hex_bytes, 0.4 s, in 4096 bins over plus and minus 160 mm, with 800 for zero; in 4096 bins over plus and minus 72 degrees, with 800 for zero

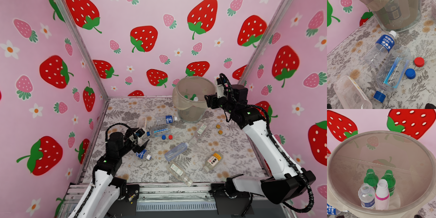R 258 509 513, -23 41 88, 97 0 26, 65. L -126 669 362, 54 39 75, 67 35 -66, 86. Camera 883, -1 77 64, 100 1 0

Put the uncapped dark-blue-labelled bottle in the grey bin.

7F58018058017FC7FD4E380080080080080080014F
